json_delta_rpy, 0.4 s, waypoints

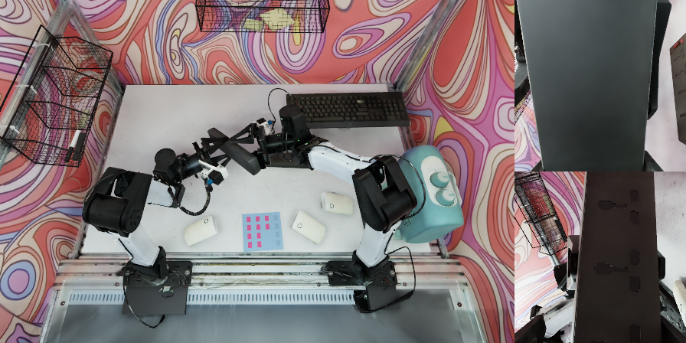R 313 62 207, -6 98 -21, -27 -22 -94, 80. L 338 97 178, 48 -88 4, -31 -21 -93, 57. Camera -142 -2 945, 46 1 -89, 0 -100 -1

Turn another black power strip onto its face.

{"right": {"position": {"x": 4.2, "y": -51.4, "z": -3.5}, "rotation": {"roll": -3.1, "pitch": -2.4, "yaw": 3.5}, "grip": 0.87}, "left": {"position": {"x": -17.8, "y": 11.5, "z": -4.1}, "rotation": {"roll": 5.1, "pitch": 5.5, "yaw": 2.4}, "grip": 0.18}}
